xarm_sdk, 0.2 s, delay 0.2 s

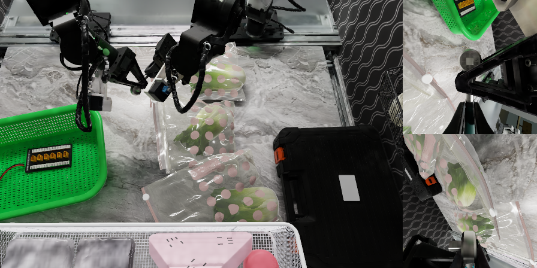R 329 -27 195, 15 62 -77, -41 -68 -62, 11. L 297 -3 201, -8 -79 -61, -30 -57 77, 13. Camera 677 113 716, -38 0 -92, 1 100 0
right.set_servo_cartesian([328.6, -26.6, 195.2, -141.5, 8.5, -24.3])
right.set_gripper_position(99)
left.set_servo_cartesian([297.4, -2.7, 200.8, 128.6, -11.1, -14.3])
left.set_gripper_position(120)

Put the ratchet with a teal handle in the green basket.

right.set_servo_cartesian([328.0, -26.2, 196.4, -141.2, 8.6, -24.0])
right.set_gripper_position(0)
left.set_servo_cartesian([298.4, -3.0, 201.9, 128.5, -11.2, -13.9])
left.set_gripper_position(415)
